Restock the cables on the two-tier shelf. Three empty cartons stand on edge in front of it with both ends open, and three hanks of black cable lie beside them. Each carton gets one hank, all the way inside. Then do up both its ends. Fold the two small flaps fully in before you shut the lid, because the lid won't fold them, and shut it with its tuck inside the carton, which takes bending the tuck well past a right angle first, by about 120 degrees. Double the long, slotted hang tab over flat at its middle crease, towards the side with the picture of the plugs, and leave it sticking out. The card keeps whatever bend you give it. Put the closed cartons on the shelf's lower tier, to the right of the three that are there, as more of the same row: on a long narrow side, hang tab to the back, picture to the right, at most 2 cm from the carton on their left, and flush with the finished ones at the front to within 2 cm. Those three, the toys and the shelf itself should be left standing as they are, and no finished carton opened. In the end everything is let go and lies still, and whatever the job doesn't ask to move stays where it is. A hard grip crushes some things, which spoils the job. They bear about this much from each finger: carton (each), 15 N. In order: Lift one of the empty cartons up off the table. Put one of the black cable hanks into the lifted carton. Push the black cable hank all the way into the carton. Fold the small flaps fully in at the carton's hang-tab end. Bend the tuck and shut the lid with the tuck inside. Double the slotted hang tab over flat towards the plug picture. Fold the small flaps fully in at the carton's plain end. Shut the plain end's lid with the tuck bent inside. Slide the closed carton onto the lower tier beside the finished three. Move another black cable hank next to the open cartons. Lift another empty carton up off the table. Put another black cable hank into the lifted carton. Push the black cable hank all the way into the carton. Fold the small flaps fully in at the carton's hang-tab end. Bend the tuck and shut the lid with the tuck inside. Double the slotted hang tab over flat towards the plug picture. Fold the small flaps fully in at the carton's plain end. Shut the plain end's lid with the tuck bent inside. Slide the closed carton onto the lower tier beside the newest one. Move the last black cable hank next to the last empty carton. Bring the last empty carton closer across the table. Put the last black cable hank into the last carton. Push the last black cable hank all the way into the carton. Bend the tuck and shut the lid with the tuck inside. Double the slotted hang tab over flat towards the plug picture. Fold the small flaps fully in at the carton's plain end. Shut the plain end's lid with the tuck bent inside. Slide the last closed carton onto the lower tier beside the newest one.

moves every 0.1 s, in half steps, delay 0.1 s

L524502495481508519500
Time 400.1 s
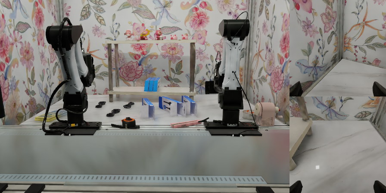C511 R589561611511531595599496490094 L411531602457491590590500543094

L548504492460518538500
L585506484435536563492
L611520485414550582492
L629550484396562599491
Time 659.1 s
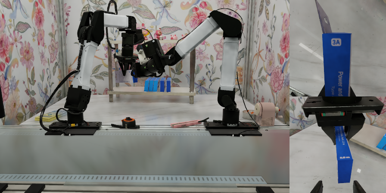C511 R484535575450528582585500552039 L473541598493599509582500557021

R508508508500504496500
R502504504
hold
hold
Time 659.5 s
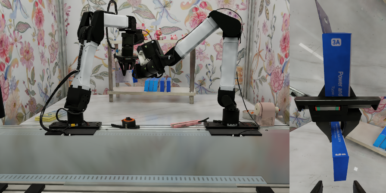C511 R485537576453530583587498550039 L473541598493599509582500557021

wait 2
R508502504502506496500 L518500489498508500500
R520506509504512492500 L533500478498514500500
R522506509504512490500 L547500470500518500500
R518506507502510492500 L553500468500520498500
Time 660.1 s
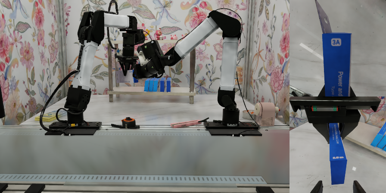C511 R487537577456530585588496547039 L476541595493599509585501553021

R514506503502506494500 L541500474500516498500
R510504504502504494500 L531500481500512498500
R508502502500502496491 L520500489500506498500
R506502502500502496491 L514500493
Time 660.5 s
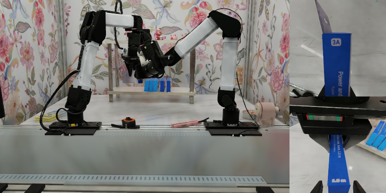C511 R488538577459530586589494545036 L481541592494599510588501547021

R504502500500500498484 L508500498
R502500500500500498489 L508500498
R502500500500500498494 L508500498
L506500498
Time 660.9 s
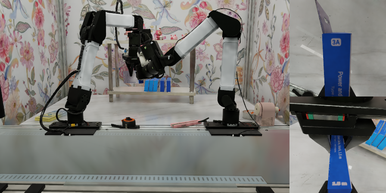C511 R488538577459531586589493545023 L482541591494599510588501547021

L506500498500502500529
L506500498500502500529
L504500500500502500517
R500494500
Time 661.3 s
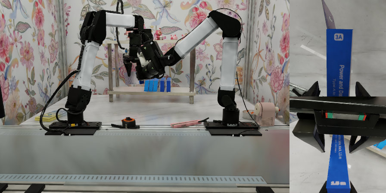C511 R489539577460532586589492545022 L483541591494599510589501546049

R500492500
R500492502
R496500502502500506500 L498494502
R494506502504500508500 L500488502
R496524502504500508500 L500482502
R498546502 L500478502
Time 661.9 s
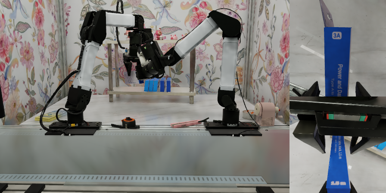C511 R488538577459530586589494545022 L483540591495599510589500546049

R506558500500502498500 L498480500498502500500
R508552502500504496500 L496484498496504502500
R536530506504514498500 L472490497498514502500
R562518509506524500500 L450494496498522504500
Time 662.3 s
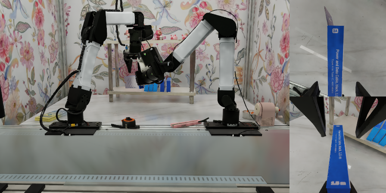C511 R489544578460531587590492544022 L483536591495599511589499545049

R601514513508536500500 L408494494502532504500
R627502518510546502500 L378480498508538500500
R641490520512552507500 L362470500514544495500
R645490519510554508500 L364468506516548493500
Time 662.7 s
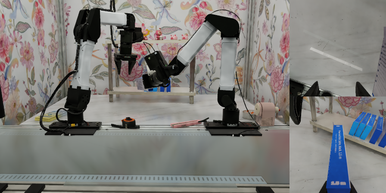C511 R504546580478527594596488526022 L464537590493599509594504533049

R645498515510552506500 L370478508514554495500
R645506515508552504500 L374486508512558497500
R633506514508548508500 L376488508512560497500
R619504515507542514500 L376486508514560497500
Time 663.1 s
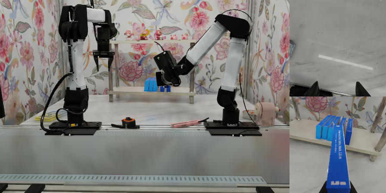C511 R525544584502521598600491500022 L440534590496599513599502515049

R574502539507524516500 L404486506514550497500
R537502564505508516500 L432488507512538497500
R514510591504498510500 L472492509510530498500
R499520604502490502500 L496494508510522496500
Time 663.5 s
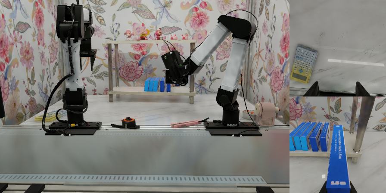C511 R536543594515519597599498485022 L425533590498599515600502500049

R491520611502486498500 L506494510510514496500
R485512615502486500500 L504494508510508498500
R485512615504486502500 L502494508510504498500
R489520613504488502500 L502494508510502498500
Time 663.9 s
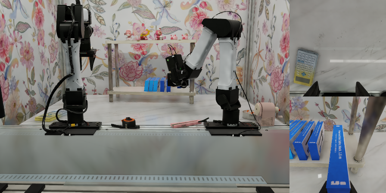C511 R539549612517521596599495484022 L425533590500599516600501495049

R492526582502490498500 L502494506508502498500
R493526556500492498500 L502496504506500498500
R489510529502492500500
R487502515502492502500
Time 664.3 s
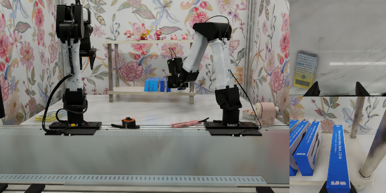C511 R541553623517522596598492484022 L426532591501598519600500494049

R486500507502492502500
R490502504502494502500
R490502504502496504500
R490502502502496504500
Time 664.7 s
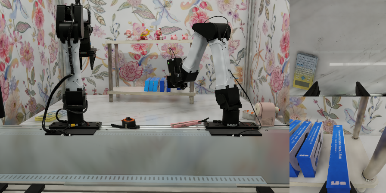C511 R540553624516521596599492485022 L426532591501598519600500494049

R492502502
R494502500
hold
hold
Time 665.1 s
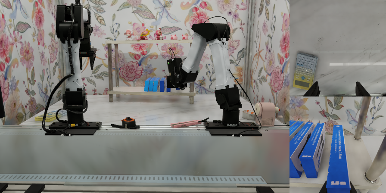C511 R539553624514521597599493487022 L426532591501598519600500494049

hold
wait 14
R495504528504494500500
R487508555508488502500
R487512573508490500500
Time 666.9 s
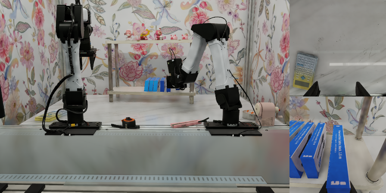C511 R539556626513521597599494488022 L426532591501598519600500494049

R489504575508494500500
R487492559506496500500
R484494543506496498500
R483498527
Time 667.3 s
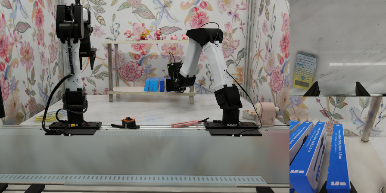C511 R539558635512519597599495488022 L426532591501598519600500494049

R485504517
R488504511
R490504506
R492502506
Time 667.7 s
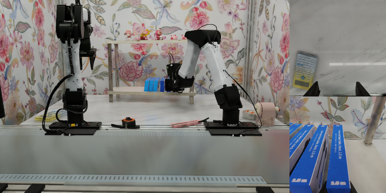C511 R537558637512517598599496488022 L426532591501598519600500494049

R492504506498498496500
R492504506498498496500
R494504504
R498504502
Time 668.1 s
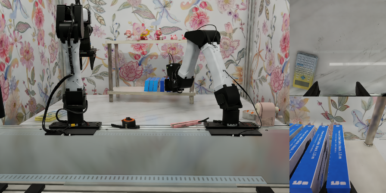C511 R537558638512517598599495488022 L426532591501598519600500494049

hold
hold
hold
hold
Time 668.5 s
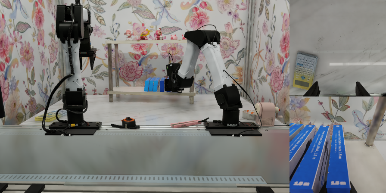C511 R537558638512517598599494489022 L426532591501598519600500494049

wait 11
R500502498498500498505
R500502498498500498505
hold
R500490502
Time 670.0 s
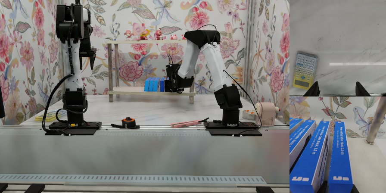C511 R537560638512520597599492490026 L426532591501598519600500494049

R500486502506500504500
R500484502506500504500
R500482494506500504500
R497478486506502504500
R499474470504504502500
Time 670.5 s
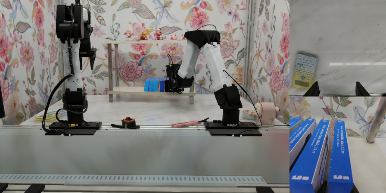C511 R537561638512520597599492490026 L426532591501598519600500494049

R500468456504504502500
R499450432506506502500
R502438416506510502500
R501444384506510502511
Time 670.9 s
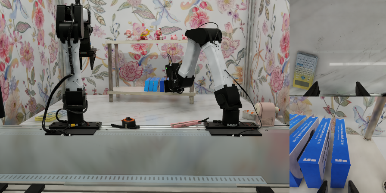C511 R536558631512520597599491490026 L426532591501598519600500494049

R500458362504510502511
R496476376502506504514
R496484404502502506509
R506490450502506506505
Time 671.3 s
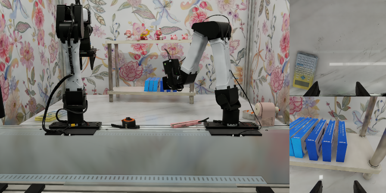C511 R531552609509518598599492493045 L426532591501598519600500494049

R513494473500508504500
R514494489500508502500
R512494491502506502500
R508492492
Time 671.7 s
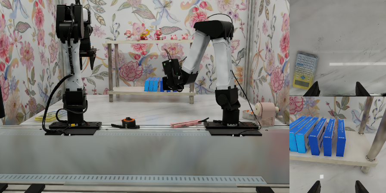C511 R532552607510518598599492491045 L426532591501598519600500494049

R508490494
R506490494
R504490496
R502496498
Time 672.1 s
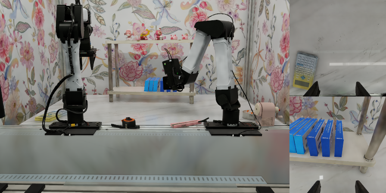C511 R533551606512517598599493489045 L426532591501598519600500494049

hold
hold
hold
hold
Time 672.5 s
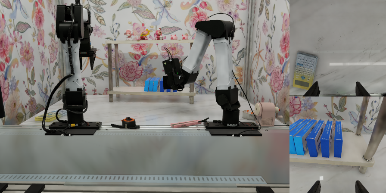C511 R533551606512517598599493489045 L426532591501598519600500494049

hold
hold
hold
hold
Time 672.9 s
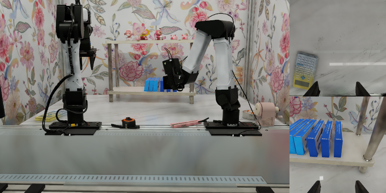C511 R533551606512517598599493489045 L426532591501598519600500494049

hold
hold
hold
hold
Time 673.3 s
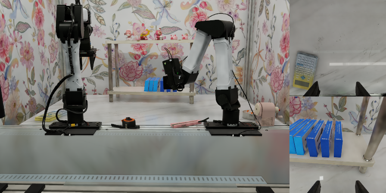C511 R533551606512517598599493489045 L426532591501598519600500494049

hold
hold
hold
hold
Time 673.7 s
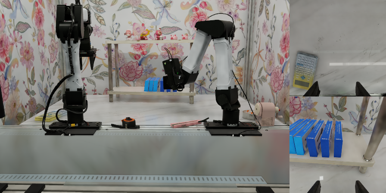C511 R533551606512517598599493489045 L426532591501598519600500494049

done
